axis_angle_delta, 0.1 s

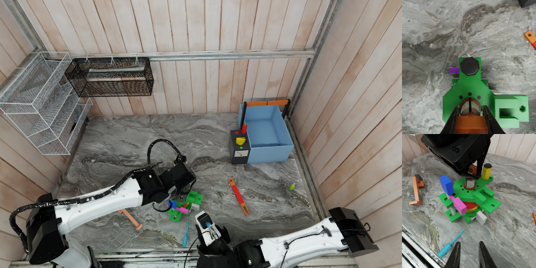R 107 -80 149, 77 48 -43, 53 -85 0, 23. L 245 -1 153, 47 -14 -87, -31 -95 -1, 28. Camera -115 -96 903, 63 1 -78, -2 -100 -3

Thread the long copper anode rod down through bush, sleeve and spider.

right position: 0.0 0.0 0.0; rotation: 0.59 0.12 0.80 0.1; gripper: 2.3
left position: -0.2 0.0 -0.8; rotation: -0.91 -0.19 -0.38 1.1; gripper: 0.0
